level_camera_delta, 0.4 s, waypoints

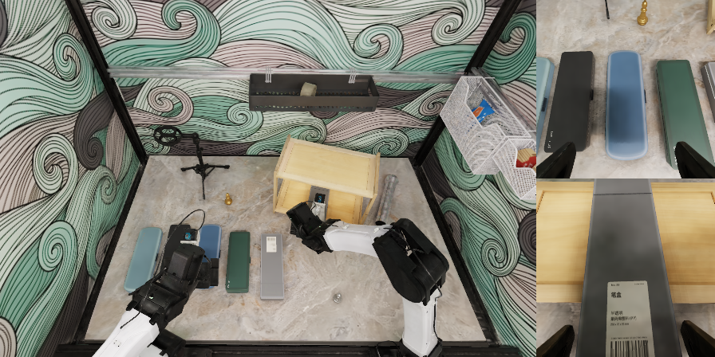R 165 859 521, 18 72 67, 97 -1 -24, 94. L -185 772 345, 1 71 70, 100 0 -2, 91. Camera 899, 1 76 64, 100 -1 0

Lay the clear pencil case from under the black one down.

R500500500500500500458 L500500500500500500501
